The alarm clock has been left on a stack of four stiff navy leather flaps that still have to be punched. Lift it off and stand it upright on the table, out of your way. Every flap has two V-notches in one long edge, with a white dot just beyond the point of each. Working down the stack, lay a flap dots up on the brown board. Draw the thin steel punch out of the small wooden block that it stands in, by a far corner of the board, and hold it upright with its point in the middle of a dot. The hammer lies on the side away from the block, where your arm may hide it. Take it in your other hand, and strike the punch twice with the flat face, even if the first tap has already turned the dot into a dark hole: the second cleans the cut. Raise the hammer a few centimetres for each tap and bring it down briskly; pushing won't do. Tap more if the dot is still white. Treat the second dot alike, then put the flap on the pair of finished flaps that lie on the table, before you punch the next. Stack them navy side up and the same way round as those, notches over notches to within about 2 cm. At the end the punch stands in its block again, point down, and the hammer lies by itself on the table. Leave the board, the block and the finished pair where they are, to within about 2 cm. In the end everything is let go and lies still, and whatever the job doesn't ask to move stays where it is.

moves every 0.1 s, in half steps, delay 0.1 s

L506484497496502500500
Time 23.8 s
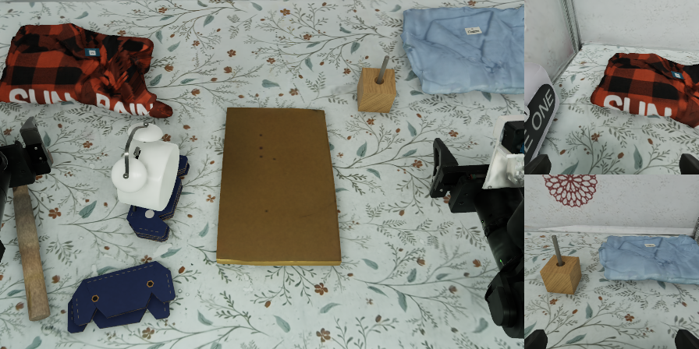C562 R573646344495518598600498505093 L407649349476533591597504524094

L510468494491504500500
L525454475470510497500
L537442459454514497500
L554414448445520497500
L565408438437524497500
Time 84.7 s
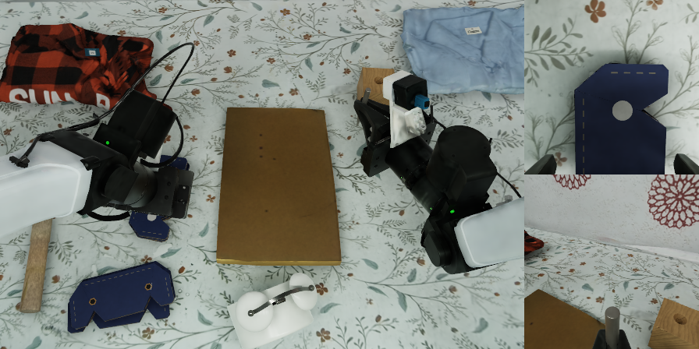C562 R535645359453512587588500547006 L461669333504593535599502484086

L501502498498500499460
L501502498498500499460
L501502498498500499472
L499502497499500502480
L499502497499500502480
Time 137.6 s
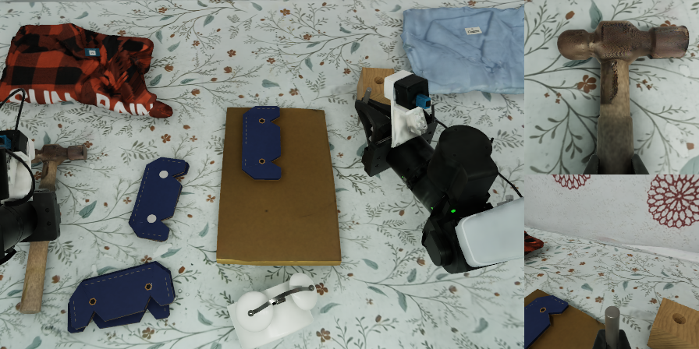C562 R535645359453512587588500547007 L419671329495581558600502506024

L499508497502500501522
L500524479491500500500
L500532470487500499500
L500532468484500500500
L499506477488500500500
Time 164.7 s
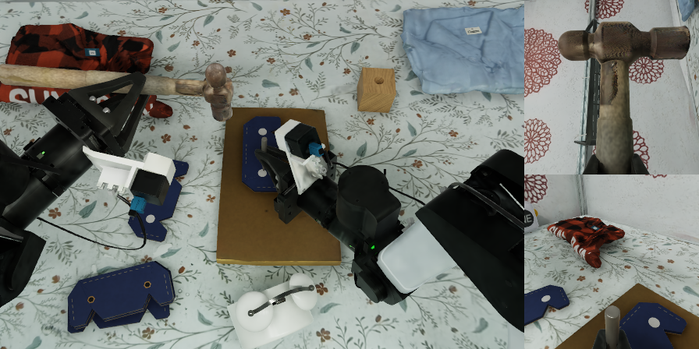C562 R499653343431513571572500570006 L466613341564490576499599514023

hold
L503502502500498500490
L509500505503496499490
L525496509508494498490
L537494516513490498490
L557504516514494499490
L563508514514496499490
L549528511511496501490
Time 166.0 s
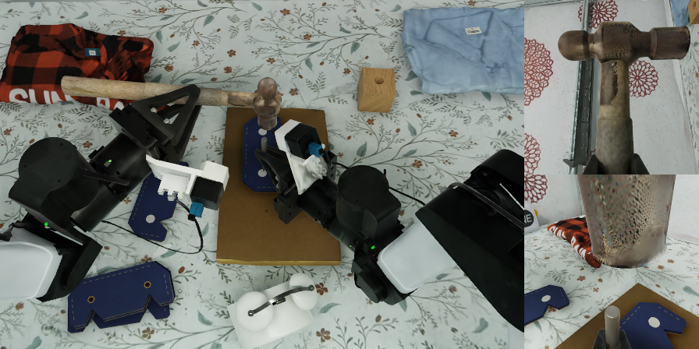C562 R499653343431513571572500570006 L480622344565489575499599515023

L499502497506496501490
L499504497505498503490
L501508498
L501510498
L501510498
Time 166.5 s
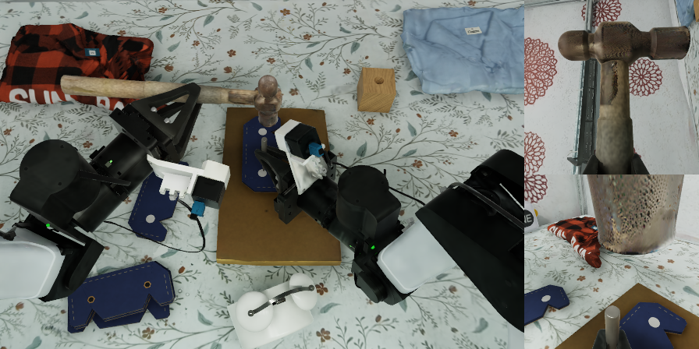C562 R499653343431513571572500570006 L480621344564487576499598518023

L502508497
L500506496
L499506497
L497508496
L498508499
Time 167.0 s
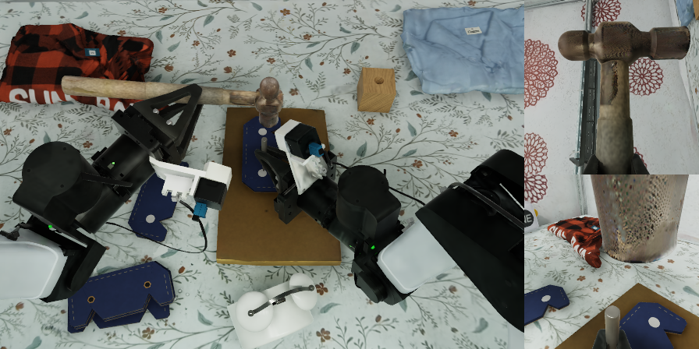C562 R499653343431513571572500570006 L481621344564486576498598519023

L498506499
hold
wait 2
R502538497490500492494 L498502499
R505578491479502484494 L499502497
R505574491479502484494
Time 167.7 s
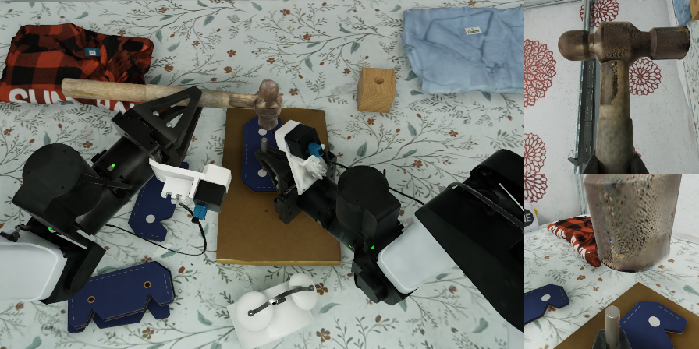C562 R499654343431514571572500570006 L480622343564487576498598518023

R504558493483500486494
R504558493483500486494 L498590499473498512490
R504558493483500486494 L497680496444500526490
R504556493482500488494 L495662493450500525490
R504552493484500489494 L493604487463500516490
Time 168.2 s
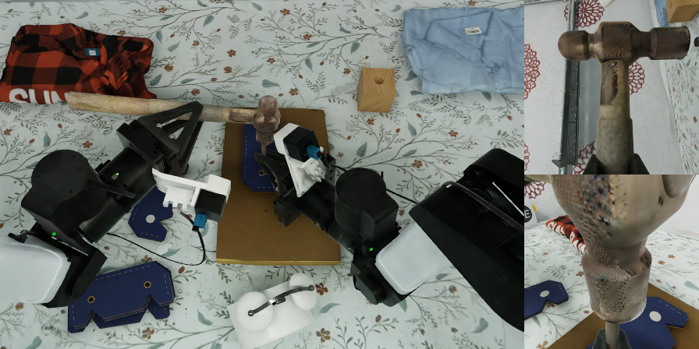C562 R499655343431514571572501569006 L480631343564495577495599511023

R501550494484500487494 L497490489498500503490
R501546494486500488494 L501398494529500489490
R503544495486500488494 L500386491532500488490
R503540495487500490494 L501382489533502486490
R501538494487500490494 L504522497493502505490
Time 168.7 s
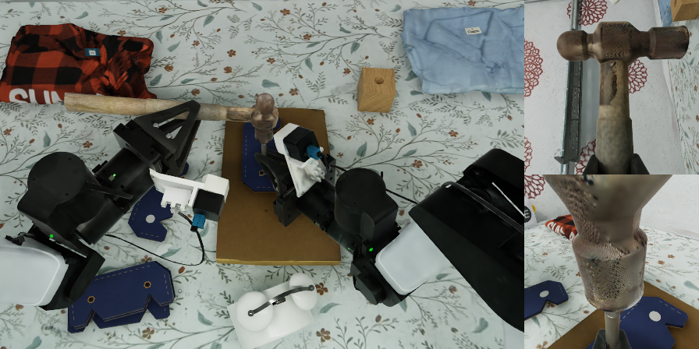C562 R499655343431514571572500569006 L479627343563491577497599514023

R500534496489500491494 L505664503449502526490
R500532496489500491494 L504664500449502526490
R500528496490500492494 L499624490459502521490
R499514497496498495494 L500500491496502507490
R497498498501498498494 L506418497522502494490
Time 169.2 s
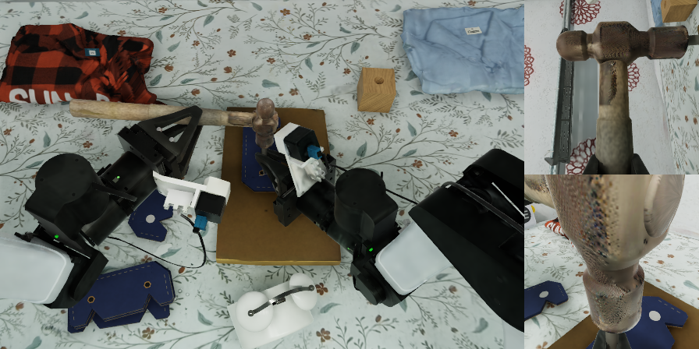C562 R499655343432514572572501569007 L479632344563496578496599509023

R497480498502498501494 L505398498524502493490
R498462499503498502494 L504384500525504491490
R497442501 L501380503521504491490
R497422501 L497392505515504494490
R492438530 L503442540503506499490
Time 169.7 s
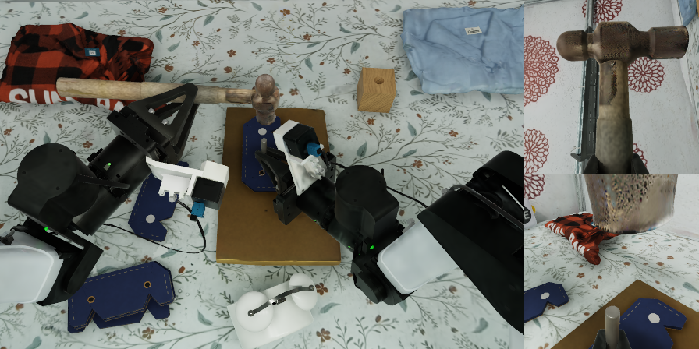C562 R499652343432514572572500569007 L480618343563485577499598520023

R488466558502494501494 L506490579491506504490
R492492596500496500494 L506518613486502504490
R502508616500498500494 L503536625484500505490
R504524592501500498494 L504546583485500503490
R500528557 L507542541488502500490
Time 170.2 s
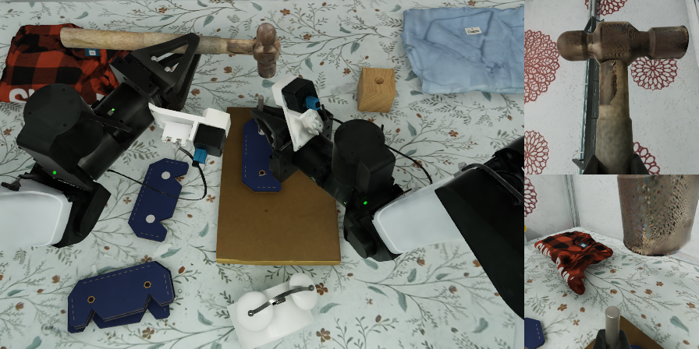C562 R498646358432510573573501568007 L480616360562485577498598521023

R500534521499496497494 L512532507491504500490
R496534500499494497494 L512522500494504499490
R497514501 L511508497497506496490
L510500494499506497490
R499488502506496501494 L507498495499504497490
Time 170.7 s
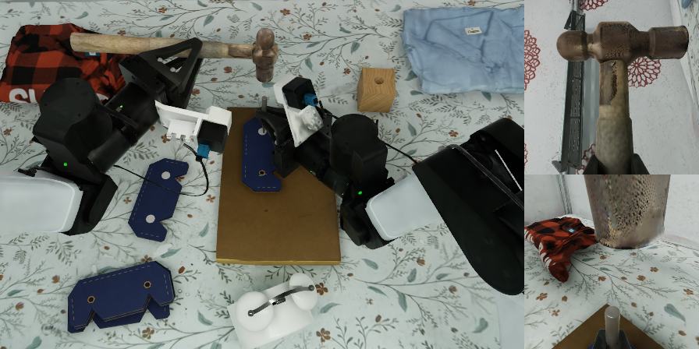C562 R499655362433515572573502568007 L479622363562490578496599516023

R499486502506496501494 L507496495499504497490
R499488502506496501494 L507496495497504496490
R499488502 L507498495497506496490
R499490502 L507498495
R499494502 L505498496
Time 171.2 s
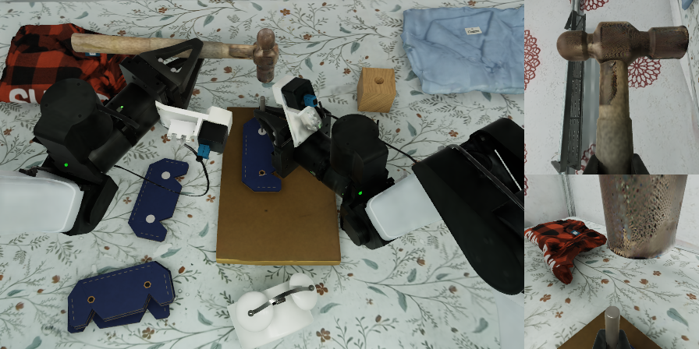C562 R498654361431513571572501570007 L480622363562490578497599515023

R500496504 L504496497
R501498503
R500498504
R501498503
hold
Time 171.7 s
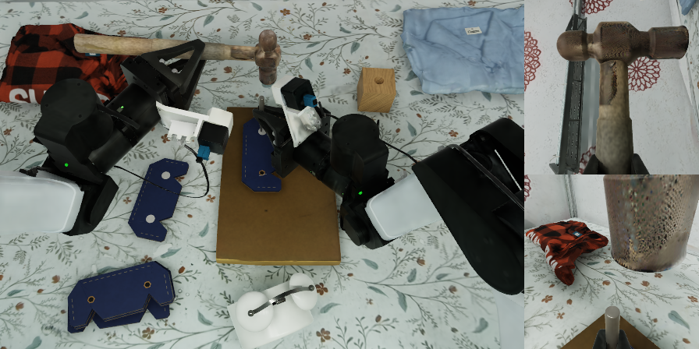C562 R498653361430512571571500570007 L480623363563490577498599514023

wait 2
R503502504
R502502505
R503504504
R503510502
R503510499
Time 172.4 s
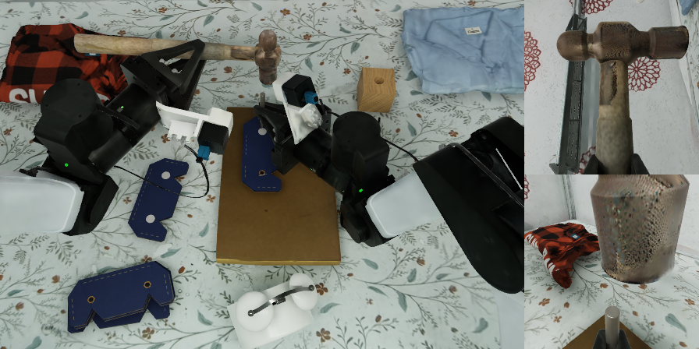C562 R498653362431512571572500570007 L480623363563490577498599514023

R503510499
R501504498
hold
R499504497
R499504497
R498504499
R498504499
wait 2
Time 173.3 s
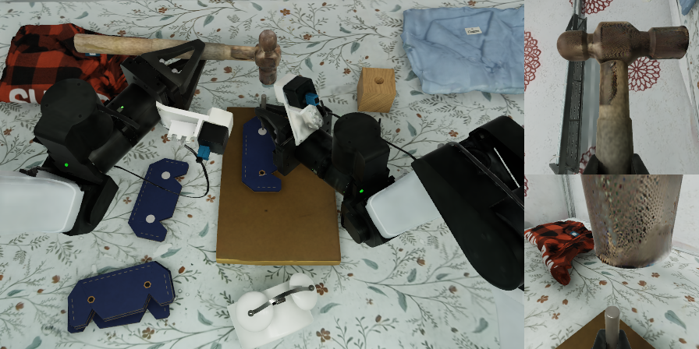C562 R499654362431512571572500570007 L480623363563490577498599514023

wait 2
R501536494488500493494
R504572489477502487494 L502498501
R503570490477502487494
R507562492479502488494
R508562493479502488494 L499588497475500511490
R508562493479502488494 L497678496448500519490
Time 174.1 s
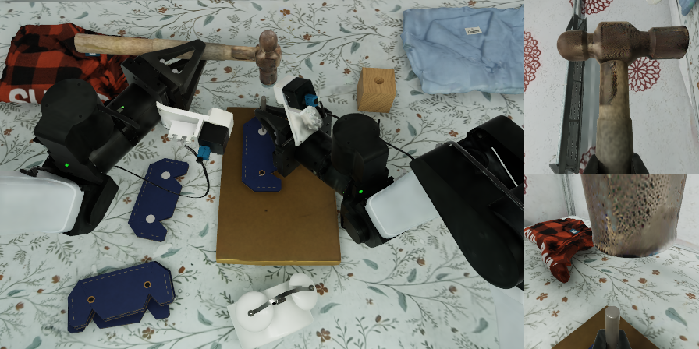C562 R499655362431513571572501570007 L480623363564490577498599514023

R508558493481502489494 L494664490453500519490
R508556493481502489494 L491636483459500516490
R507552492483502490494 L493494487502498501490
R507548492483502490494 L498394492531498490490
R507546495484502491494 L496384491535498490490
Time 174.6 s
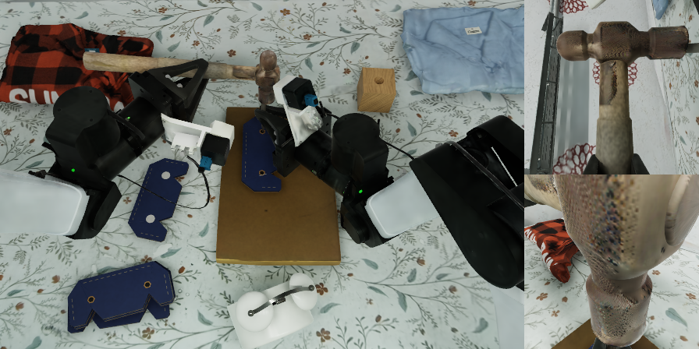C562 R499655362431513571571500570007 L480631363564499577496600505023

R507542495484502491494 L497382489536500488490
R507540495486502492494 L496532495494500503490
R507536495486502492494 L496686500449500522490
R506534494488502493494 L495694497446500523490
R505530496488502493494 L490664490453498519490
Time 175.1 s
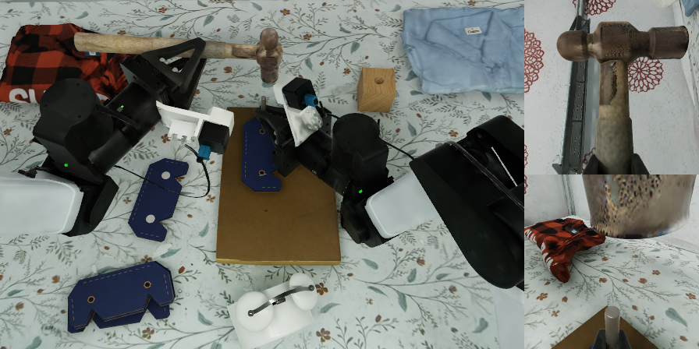C562 R499655362431513571571500570007 L481625362564493577498599511023

R504516497495502497494 L491518491494498503490
R503502499499502502494 L497416498526498494490
R503482499501502503494 L491398495526500494490
R503460499503502504494 L488388493527500492490
R505442498 L472390493520498493490
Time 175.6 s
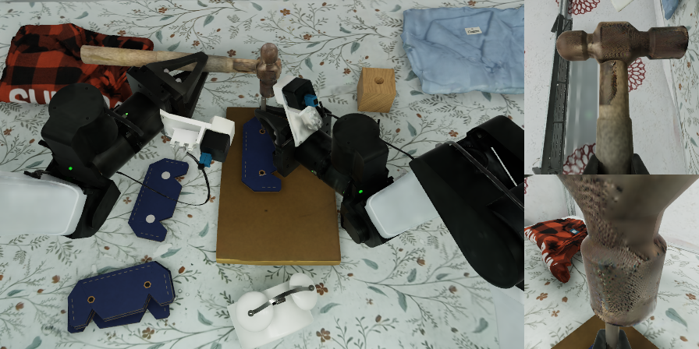C562 R499655362431513571571500570007 L481626362564494577497599510023

R505422498505502503494 L462408495512498495490
R539416496507510504494 L433452493486482481490
R573424493510518506494 L411492492463466463490
R603448488507524504494 L401534481446454449490
R619462491507528504494 L396568474434450442490
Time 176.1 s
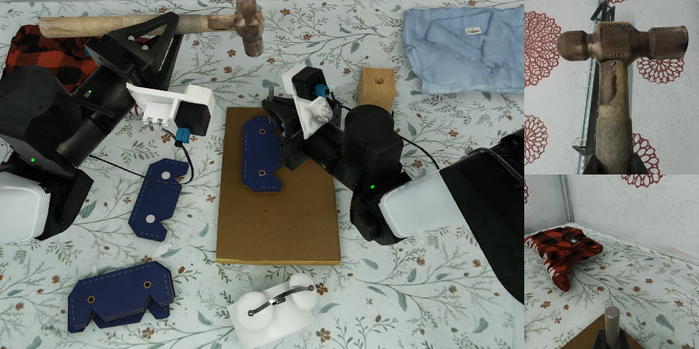C562 R504648361433513573573500568007 L473608359557484580509599514023

R619458491509530505494 L396586474429446442490
R616448489513528505494 L396588469429446442490
R603444491513526505494 L400584462431446443490
R593446493513522505494 L405584456433448444490
R567466494510518503494 L409582454433448444490
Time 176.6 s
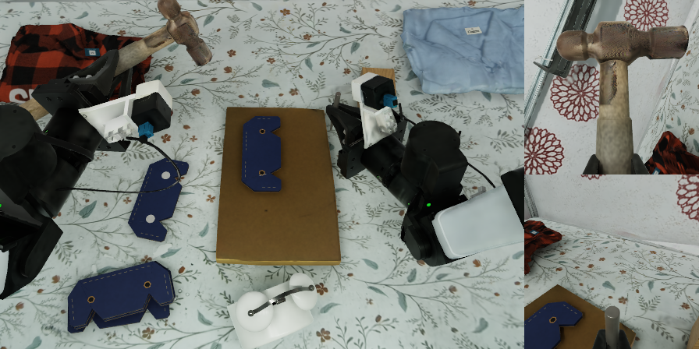C562 R527648359447515583584501554007 L455617351528503596541590485023

R547486494505512503494 L413586451433448444490
R524486495505508503494 L412586449433448444490
R512482495506504501494 L410582448432448446490
R506480497506502501494 L412570449436448446490
R506480497506504501494 L409552454443446446490
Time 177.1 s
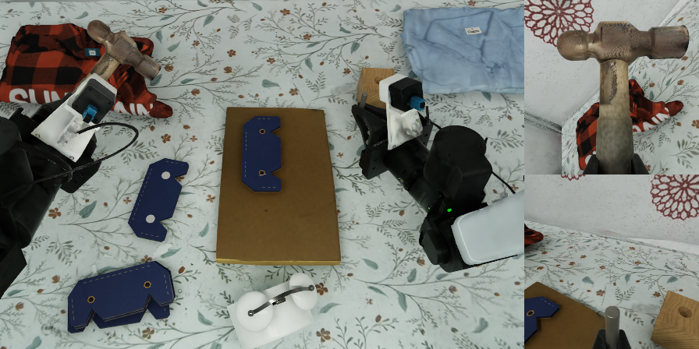C562 R534648359452515587588501548007 L442626341507532594574562473023

R505480496506502501494 L417556460446448445490
R505480496506502501494 L425572465446450445490
R505480498506502501494 L437606465444454444490
R503478499506502501494 L450634463440456444490
R502478501506502501494 L455660466439460450490
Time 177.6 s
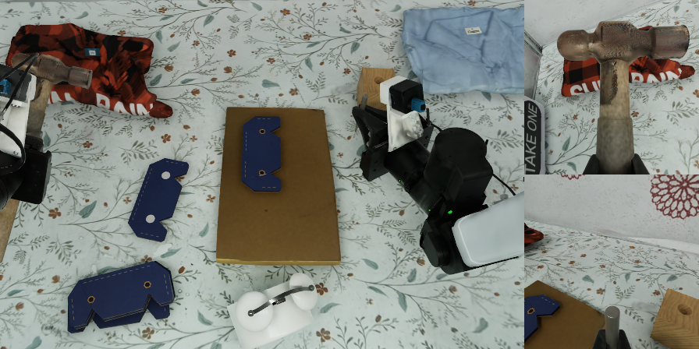C562 R535648359452515587588501548007 L426635335493558581596527489023

R502486501 L457672467440462455490
R502496501 L468644475458474468490
L481618480473484478490
R501504498 L496588486486494488490
R500504500 L502570497494498494490
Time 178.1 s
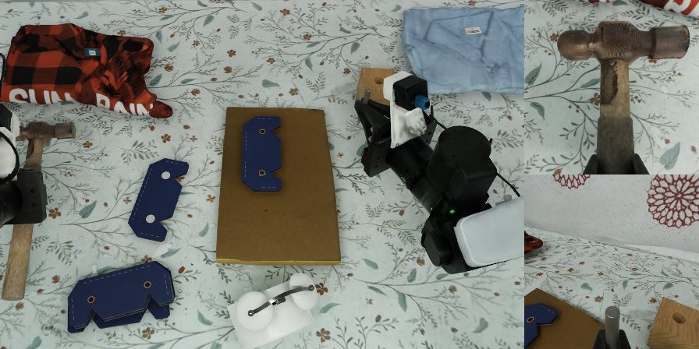C562 R535645359453512588588500547007 L419659330494580560600504506023

R498504499 L500558496
L500556488493500501490
L499546486491502500490
L496536486490502501490
L496532486492502502490
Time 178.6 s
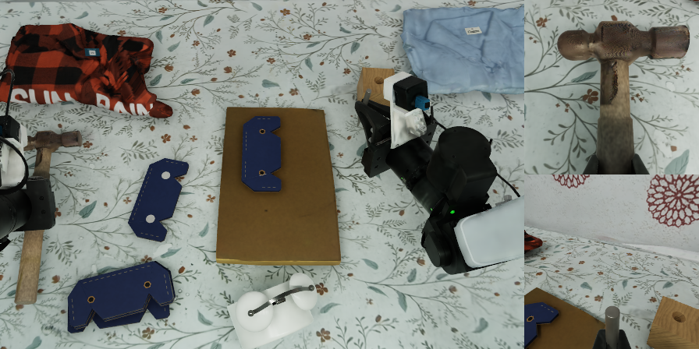C562 R535646359453512588588500547007 L419665331495580560600501507023

L497532485492502502490
L497532485490502501490
L496534482490502501490
L498532483490502501490
L497522485492502502490
